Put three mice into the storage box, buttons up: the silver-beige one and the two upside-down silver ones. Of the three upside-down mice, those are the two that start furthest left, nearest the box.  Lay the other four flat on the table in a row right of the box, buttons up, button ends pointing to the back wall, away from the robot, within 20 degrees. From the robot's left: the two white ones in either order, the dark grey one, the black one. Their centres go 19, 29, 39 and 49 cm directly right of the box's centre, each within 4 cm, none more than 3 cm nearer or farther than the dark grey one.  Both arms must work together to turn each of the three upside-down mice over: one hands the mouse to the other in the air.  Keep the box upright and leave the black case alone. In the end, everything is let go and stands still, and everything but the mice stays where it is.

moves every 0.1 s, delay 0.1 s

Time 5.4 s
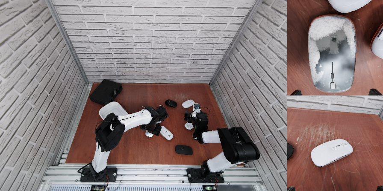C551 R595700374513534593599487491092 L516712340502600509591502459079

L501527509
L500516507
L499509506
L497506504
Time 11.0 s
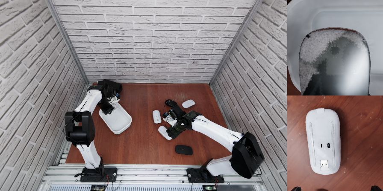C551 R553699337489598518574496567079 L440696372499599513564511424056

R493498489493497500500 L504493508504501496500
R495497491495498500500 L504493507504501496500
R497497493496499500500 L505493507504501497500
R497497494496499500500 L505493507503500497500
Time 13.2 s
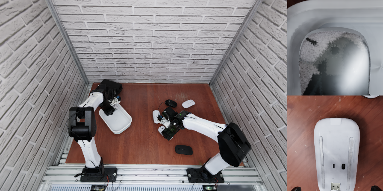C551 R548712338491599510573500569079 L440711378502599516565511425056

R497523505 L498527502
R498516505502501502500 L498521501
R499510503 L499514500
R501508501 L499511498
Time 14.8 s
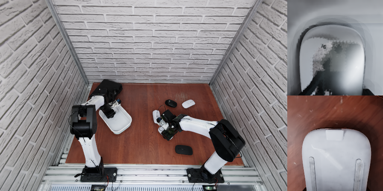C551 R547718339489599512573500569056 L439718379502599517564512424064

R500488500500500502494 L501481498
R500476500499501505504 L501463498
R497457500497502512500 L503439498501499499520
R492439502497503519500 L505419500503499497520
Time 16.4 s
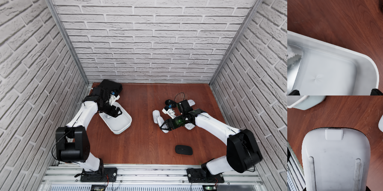C551 R536692340424565501558567546056 L460689366547581535582474449083

R475455506500503534500 L537467498509490470500
R476453508500503535500 L539466497509491470500
R478452509501503533500 L540464496507493469500
R481452509502503531500 L540463495506495469500
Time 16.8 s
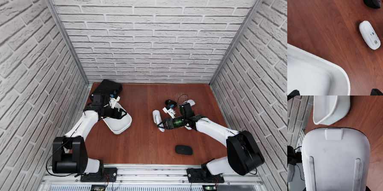C551 R530689341410543504541584535056 L470687361562566542578453458083

R482451508504502529500 L539462495504498469500
R483451507505502528500 L539462494503501469500
R485454507505502526500 L539462493501504469500
R484458505504501525500 L538462491500506470500
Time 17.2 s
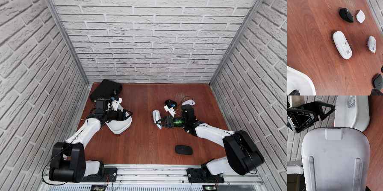C551 R527683343403521510523593530056 L482684357578548541562432462083

R486461504504501523500 L538461490500508471500
R488462502505501521500 L536461489499509471500
R491463502507501518500 L535464489498510472500
R494466502508501514500 L532467490498510474500
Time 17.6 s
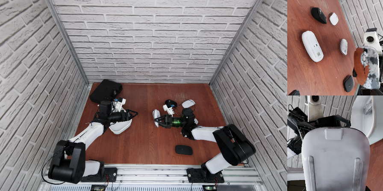C551 R523679344401505510508596525056 L492680353590529532539415464083

R496471501508501511500 L524469492501508480500
R498477501508501508500 L520468493503507482500
R498483500507501505500 L517468494504506484500
R498487501506502504500 L516473494503506486500
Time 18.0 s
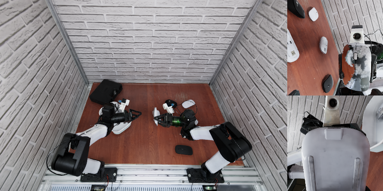C551 R522675344401499510502596528056 L499676351596514525522408468083

R498488501505502503500 L514476494503505488500
R499490501505501503500 L509478495505503491500
R500493501503501502500 L508479495505502491500
R500495501 L508481495504502491500
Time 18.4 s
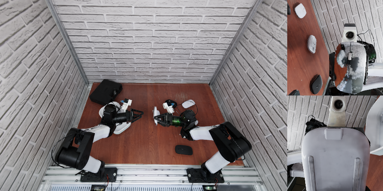C551 R522673344401496511499595531056 L502674350598507521513406469083

R500498501 L510482495504503491500
L510482495503503491500
L507481495505502492500
L504482496505501494500
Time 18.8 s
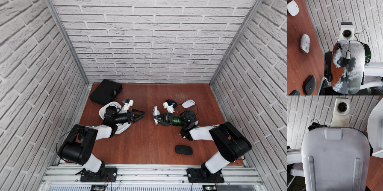C551 R522672344401495512499595532056 L505674349598502518507404471083

L502484497506500496500
L502486498505500497500
L502487498505500497500
L502488498505500497500
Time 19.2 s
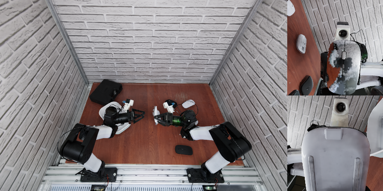C551 R522672344401495512499595532056 L505672349598499518505405471083

L501489499505500498500
L501492500503500499500
L500495500
L500496500
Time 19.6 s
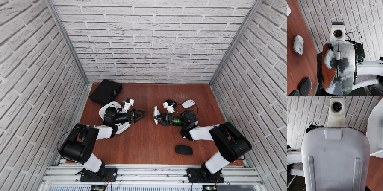C551 R522672344401495512499595532056 L506671348599497517503405468083

L500496500
L500496500
L500496500
L500497500
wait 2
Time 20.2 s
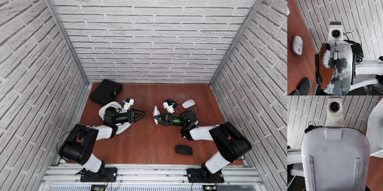C551 R522672344401495512499595532056 L505670348599497517503406467083

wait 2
L512500503
L524499506
L536499508
L540504513499497501500
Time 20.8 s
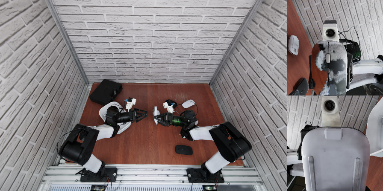C551 R522672344401495512499595531056 L510667347599496514501406465083

L528510514497495502500
L520512515497495502500
L514512514498495502500
L512511511498496502500
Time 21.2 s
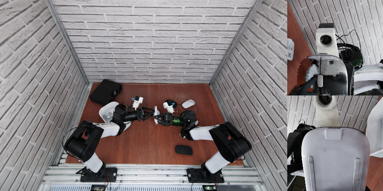C551 R522672344401495512500595531056 L520667350599496515501406466083

L507509507499497502500
L502509507499497502500
L500509507
L500508506499498501494
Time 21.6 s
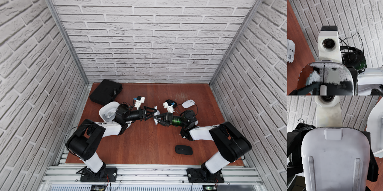C551 R522672344401495512499595531056 L522667350599497515502406466083

L500508506500498501494
L500507505500499501488
L500505504500499501488
L500501502500499500488
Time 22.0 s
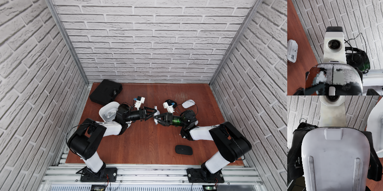C551 R522672344401495512499595531056 L522669351599498516503406467068

L500500501500500500488
L499500500500500500488
L500501500500500500488
L500499499500501500488
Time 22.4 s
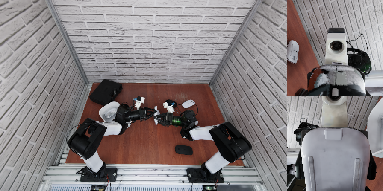C551 R522672344401495512499595532056 L522669351599498517504406467056

L500499499500501500494
L500499499500501500494
R500499500500500500523 L500499499500501500494
R500499500500500500523 L500499499500500500504
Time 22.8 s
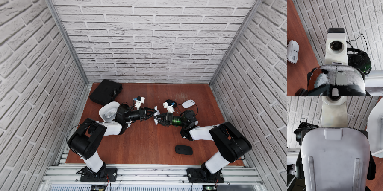C551 R522672344401495512499595532063 L522669351599498517504406467056

R500499500500500500515
hold
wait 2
R511502499 L489500498
R523503498500500498500 L478500496
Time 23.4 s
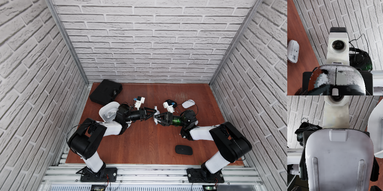C551 R522672344401495512499595532078 L522669351599498517504406467056

R525508499499501493500 L467504496502502506500
R524514500498502489500 L462506494504505511500
R515520500496501485500 L468507493505508514500
R510527503494501482500 L475513491503509516500
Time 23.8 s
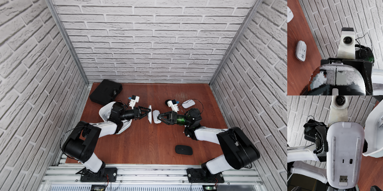C551 R529670344401500513505593535078 L511670353598505518511407464056

R508529507493502480500 L482516491501510516500
R508531508493503478500 L482517491500509516500
R508535509492504475500 L482517491500509515500
R509537509492505472500 L481516490501509515500
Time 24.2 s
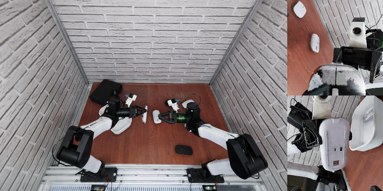C551 R529673347403518515522591534078 L505673355597520513524411460056

R509539509492506470500 L481515489501509516500
R509540508492506468500 L480516489500509516500
R508543507491505467500 L478520490499510519500
R508546507490505467500 L475527491498509522500
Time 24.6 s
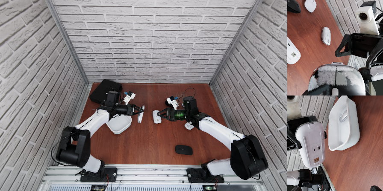C551 R531675351410539520543584531078 L500673356594532509532418453056

R509547507490506466500 L472531491498509524500
R511546506490506466500 L470531488498510526500
R511543507491506466500 L469529489498510527500
R513541508492506466500 L468528489499510527500
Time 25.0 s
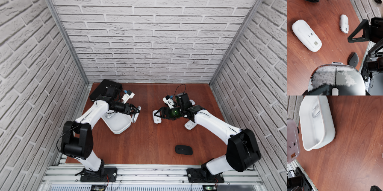C551 R530682355428566521569567525078 L492678358583555504548431446056

R514540508492506466500 L467527489498510527500
R515540507492506466500 L467527490498510527500
R515539507492506466500 L467526492498510527500
R516538507492506466500 L466525492498509527500
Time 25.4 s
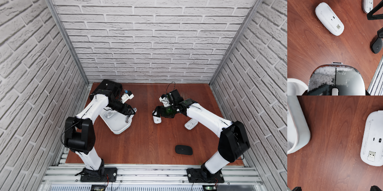C551 R529687359451584522587546520078 L484683359567575501559448438056

R517537506492507466500 L465524492499509527500
R518536505492507466500 L465523493499508527500
R518530500493506474500 L474518492497506520500
R519527498493506477500 L477516493497505519500
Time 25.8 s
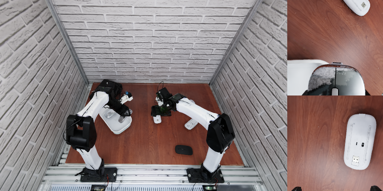C551 R528692363474594521596522517078 L475688360547588501564467431056

R519524497493506480500 L479515493497505517500
R515522500494505481500 L479514494497505517500
R513522498495504485500 L485512492496504513500
R513521495494503487500 L488511492496503511500
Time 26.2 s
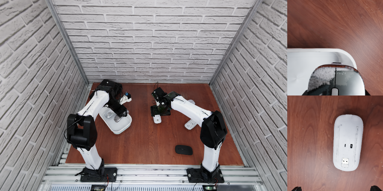C551 R530694364487597521598510514078 L469690362533594503566479428056

R513519495494503488500 L489510491495503510500
R511518496495503489500 L490510491495503510500
R510519496495503490500 L490511492495503510500
R510519495495502491500 L493509491495502507500
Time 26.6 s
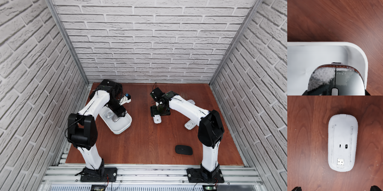C551 R531695364492598520599505513078 L466692363525597503566486426056

R509517496495502492500 L493508491495502507500
R508517496495502493500 L493508491496502507500
R508516496495502493500 L494508491495502506500
R508517495495502493500 L496507490495501504500
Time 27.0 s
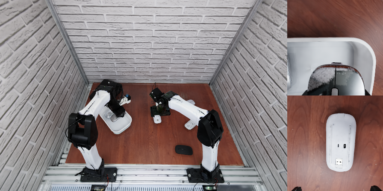C551 R531695365494598520599504512078 L464692363520598504565490425056

R507515495496502494500 L498507489494501502500
R505509496497501496500 L499506489494501502500
R503503498 L499506489494500502500
R502501499 L499506489494500501500
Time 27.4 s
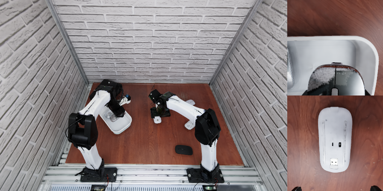C551 R533699363499599516599499511078 L464693363518598504565491424056

L500506490494500501500
L500505492495500501500
L500503494497500500500
L500501497
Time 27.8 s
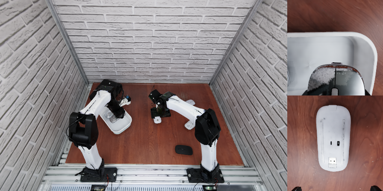C551 R533699363500599516599498511078 L464694361518598500565488425056

hold
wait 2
R499505503 L502510496
R498510506 L504521494
R496520511500501501500 L505533493
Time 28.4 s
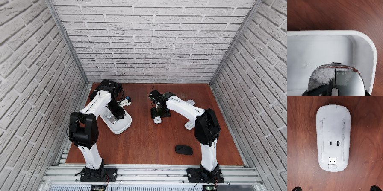C551 R533700363500599515599498511078 L463698359517598496564486425056

R495528514 L508536498503501499500
R495523513 L507524505505500499500
R496524511 L507522509506500499500
R498527510 L506525511506499499500
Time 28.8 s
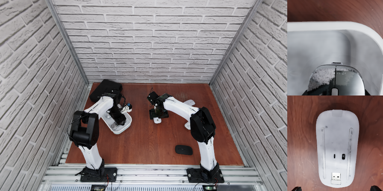C551 R531707366501599515599498511078 L465708355517598495563485424056

R500530509 L504529507504499499500
R500531507 L504529505503499499500
R500524506 L504521507503499499500
R500516505 L504515508504499499500
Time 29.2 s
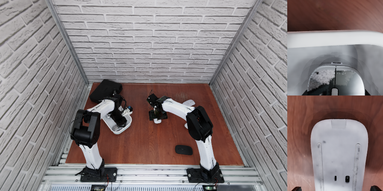C551 R531716368501599515599498510078 L465716355517598496563486424056

R500509504 L504508508504499499500
R501506502 L503506505
R502506500 L502503504
R502506499 L502503503
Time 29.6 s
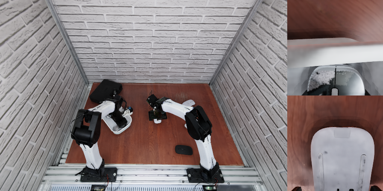C551 R530717369500599517599499510078 L466718356517598497563487424056

R502504499499500500494 L502503503501499500514
R500502500500500501494 L502503503501499500508
R499501500500500501488 L501502502
R499501499500500500488 L500502500
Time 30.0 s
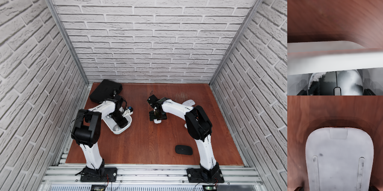C551 R531718369500599516599499510069 L466718357518598499564488424064

R500499499500500500488 L499502499
R500499500500500500488 L499502499
R500499500500500500488
R500499500500500500488
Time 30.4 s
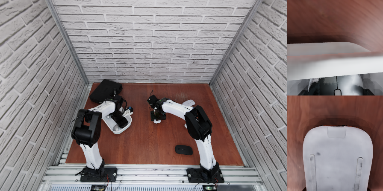C551 R531718369499599516599499510056 L466718357518598498564487424064

R500499500500500500494
R500499500500500500494
R500487500500500503494 L499481500
R499476500501500506504 L499462501
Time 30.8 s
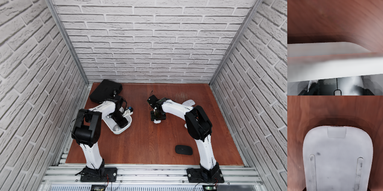C551 R531718369499599516599499510056 L466718356518598498564487424064

R498457497501500513500 L500439503500500499520
R497439495503500519500 L501420504501499497520
R494431492505500525500 L507422498498496490510
R490433490506500528500 L514432489493494483500
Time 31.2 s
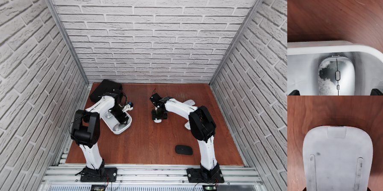C551 R532712368490598514599509509056 L467704360518598499564488424083

R487446487505499530500 L519451482488492477500
R484457487505499531500 L523462482487491474500
R483462487505499532500 L526468485487490473500
R481459490506500533500 L529469489489490472500
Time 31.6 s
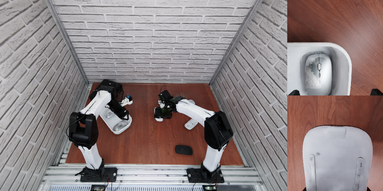C551 R532700361464592515593536507056 L473691357539592492565466432083

R479455492508500534500 L530469493490490471500
R478453493509500535500 L530470495490490470500
R478453493509500535500 L530472494490490470500
R479452493509499535500 L529474494489490470500
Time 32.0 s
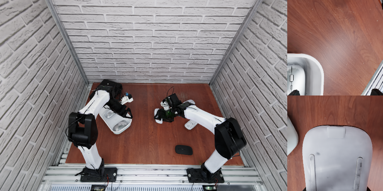C551 R531696356443581517582557506056 L479686355558581489561447441083

R479451493510499536500 L529475494490489470500
R480450493511499536500 L529472497491489470500
R481448492511499536500 L528469498493489469500
R481445493511499537500 L528464500495489469500
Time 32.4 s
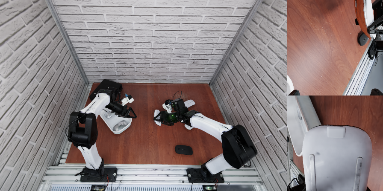C551 R528692350422559520561579504056 L488685352579560485550424459083

R482442493512499537500 L528462500496489469500
R483441492513499537500 L527461502496490469500
R485440491513499536500 L525462503498491472500
R486438491514499535500 L522463504499493474500
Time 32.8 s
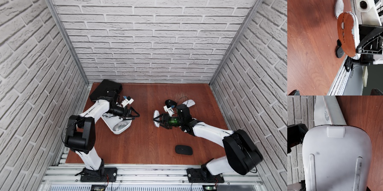C551 R525688347410536524537593502056 L495682350592539492536410474083

R488438492514499532500 L518464505501495478500
R488441491514498529500 L516464506503496480500
R490450491513498524500 L514466506504498482500
R493460492511498519500 L512467503504498484500
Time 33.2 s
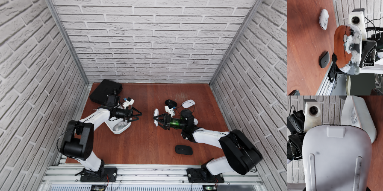C551 R523680345405512527515599507056 L500680350597524498523404483083

R496467494509498513500 L511466503505499485500
R497471496509499510500 L510465502506499485500
R497476496508499507500 L510465501507499485500
R497480496507499506500 L510466500507498486500
